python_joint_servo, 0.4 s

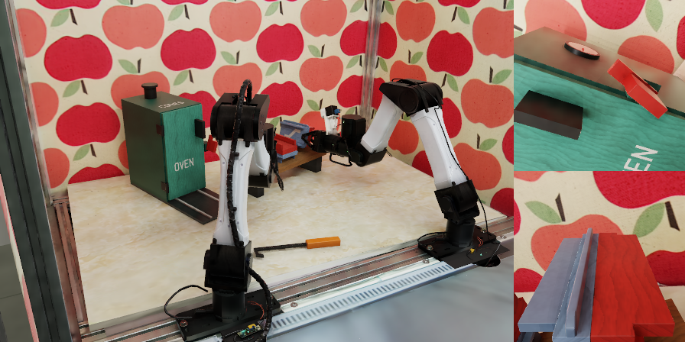R joints 8 123 57 64 -10 16, 549 -201 122, 95 30 -5, 28 -92 -27, 30. L joints -37 109 50 60 -51 68, 450 133 178, 97 25 -1, 8 -36 -93, 78. Camera -699 577 632, 83 -40 -40, -43 -90 0
right.servo_j([0.131, 2.155, 0.998, 1.110, -0.179, 0.273])
right.gripper.move(0.030)
left.servo_j([-0.637, 1.907, 0.865, 1.042, -0.891, 1.188])
left.gripper.move(0.078)

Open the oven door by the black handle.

right.servo_j([0.136, 2.113, 0.994, 1.146, -0.164, -0.794])
right.gripper.move(0.015)
left.servo_j([-0.620, 1.772, 0.818, 0.954, -0.859, 1.516])
left.gripper.move(0.090)
